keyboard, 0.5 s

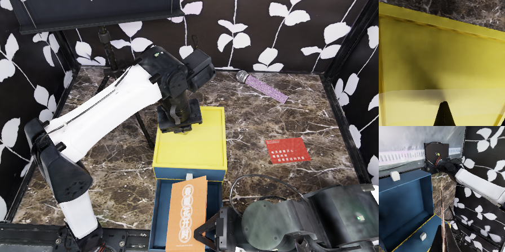R 25 494 101, -77 63 11, -64 -77 2, 4. L -9 539 370, 14 98 12, 98 -16 12, 0. Camera 777, 0 82 58, 100 -1 0

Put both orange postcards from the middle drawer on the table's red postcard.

R> d44 r23 w125 e21 j4 x3
